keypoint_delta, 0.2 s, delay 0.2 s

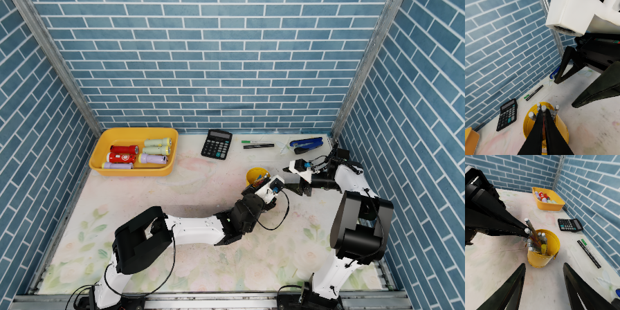R 186 719 493, -88 37 31, 25 -22 94, 56. L 121 704 470, 45 10 89, 77 45 -45, 6. Camera 888, 0 77 64, 100 0 0

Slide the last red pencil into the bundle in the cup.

R500500500499501496501499504 L500499500511505495491494506
